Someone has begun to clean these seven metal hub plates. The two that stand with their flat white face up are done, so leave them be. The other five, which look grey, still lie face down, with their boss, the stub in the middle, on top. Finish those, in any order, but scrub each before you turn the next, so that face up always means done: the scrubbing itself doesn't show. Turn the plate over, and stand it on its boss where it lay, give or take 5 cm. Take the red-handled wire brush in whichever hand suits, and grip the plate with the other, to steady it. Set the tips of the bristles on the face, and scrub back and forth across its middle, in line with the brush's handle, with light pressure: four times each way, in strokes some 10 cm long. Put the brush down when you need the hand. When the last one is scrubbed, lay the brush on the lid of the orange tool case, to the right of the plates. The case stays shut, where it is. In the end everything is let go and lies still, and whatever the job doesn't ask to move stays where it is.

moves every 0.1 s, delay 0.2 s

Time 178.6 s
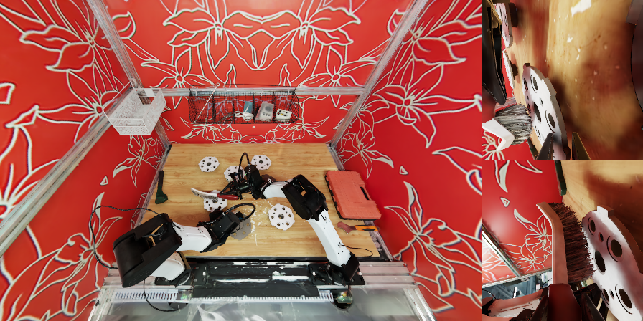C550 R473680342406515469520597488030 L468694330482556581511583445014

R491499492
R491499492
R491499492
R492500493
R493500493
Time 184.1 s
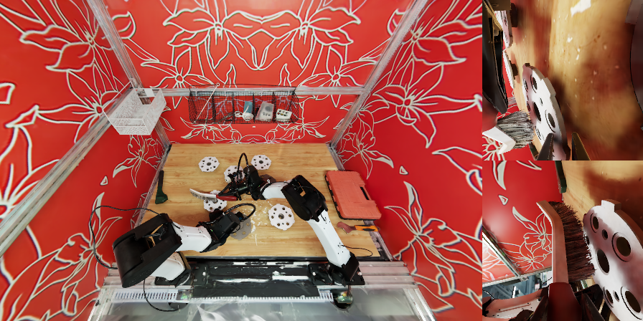C550 R472680341406516468520597488030 L468694329482556581511583445013

R496453498 L502488495500500500523
R497437498502499503490 L504476490500500500523
R498438498503498504490 L504474493502499499513
R497441498506497507490 L504475502506497497500
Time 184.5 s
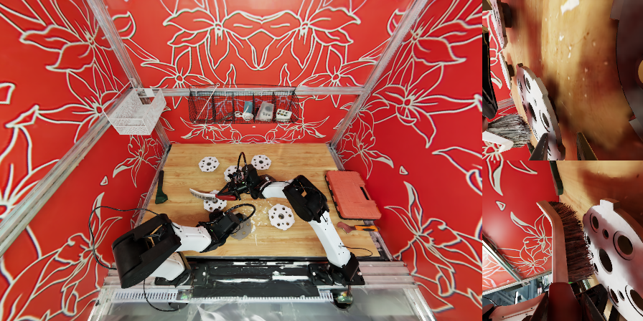C550 R471679341407520470526595483030 L468695327482559579508581441029

R496445498509496510490 L502481508508495497500
R496446499510496511490 L504481511509495495500
R496447498511496512490 L507478514511495494500
R496447498511496512490 L509477515512495493500
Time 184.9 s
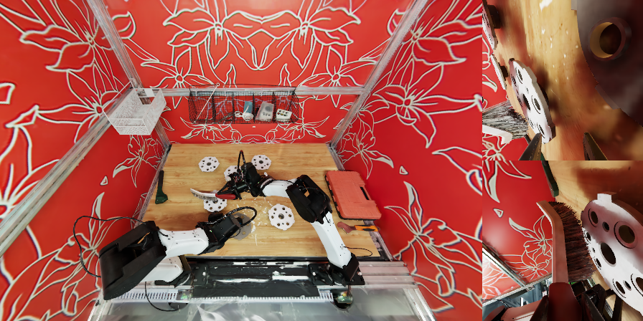C550 R472677341407523470531592477030 L467694323482563575504577436036

R496448499511496512490 L508478515512496493500
R496452499511496512490 L506481512511496495500
R497462499510496510490 L503486508508497497500
R497476498507497508490 L501492505505498499500
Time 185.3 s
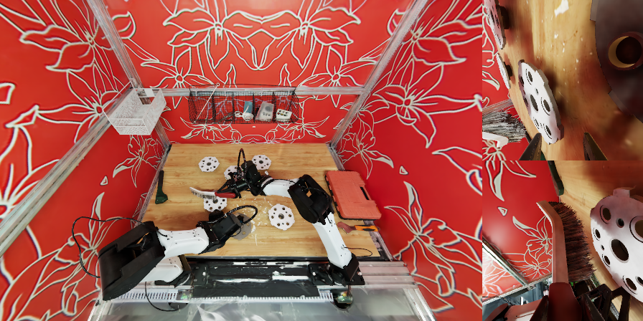C550 R471672341407522471528594479030 L468692325482561577508579440036

R499491498504498504490 L500496503
R499502499
R500505500
R500505501
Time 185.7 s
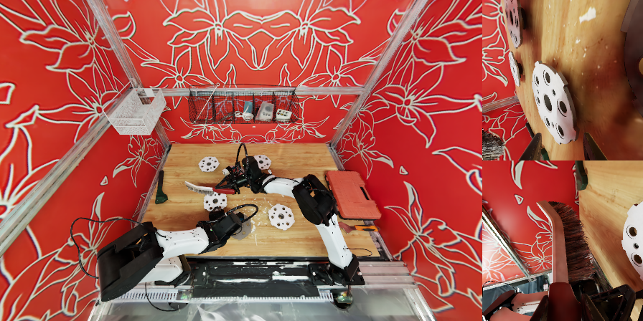C550 R470663341406516469521597487030 L469689327482556581511583445036

R500506501
R500505501
R500505501
R500505501
R500505501
R500505501
R500505501
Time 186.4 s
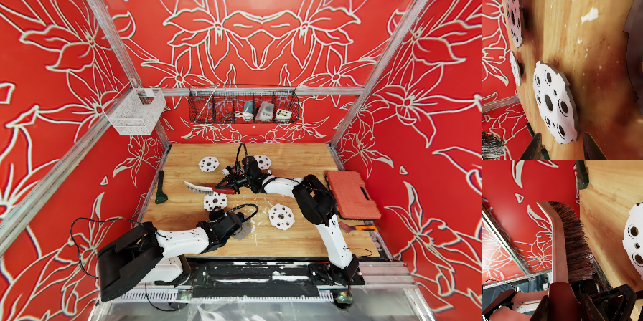C550 R470662340406516469521597487030 L469689327482556581511583445036

R500505500
R500505501
R500505500
R500505500
R508504501501502498490 L500496497
R515503502502504496490 L501491496
R529500503505507494490 L501481493
R541492504508509492490 L502474491
R546480508512510493490 L499472489499499500500
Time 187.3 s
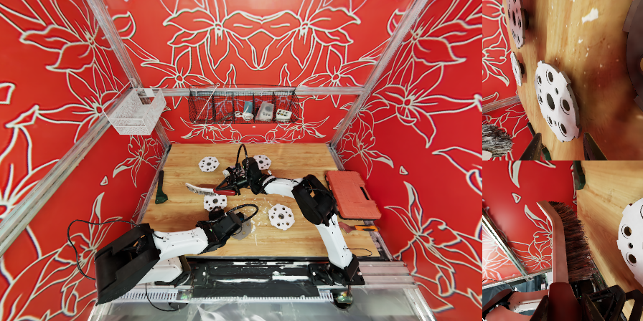C550 R472666339407518469523597488030 L469687326482556581510583445036

R548475512514511494490 L494477492497496500500
R549480509514510493490 L489482495495493499500
R550489505512510490490 L488484498494492499500
R539495502508508491490 L490490498495494498500
